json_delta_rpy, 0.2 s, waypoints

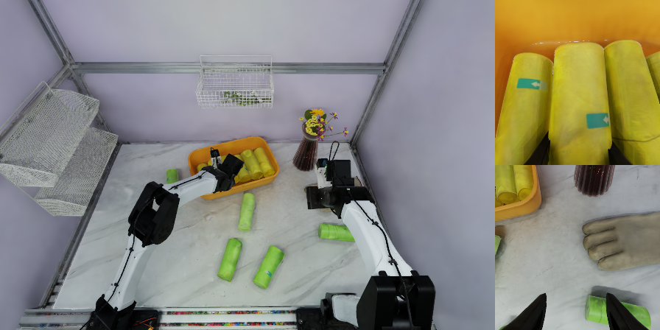R 336 -296 167, 55 4 -83, 7 -100 0, 58. L 514 55 37, 65 21 -73, 30 -95 -1, 40. Camera -114 -58 883, 63 -1 -77, -1 -100 0

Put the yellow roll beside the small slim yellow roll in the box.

{"right": {"position": {"x": -0.1, "y": 0.0, "z": -0.1}, "grip": 0.62}, "left": {"position": {"x": 2.8, "y": 1.8, "z": -1.6}, "rotation": {"roll": 0.1, "pitch": -1.2, "yaw": 1.0}, "grip": 0.16}}
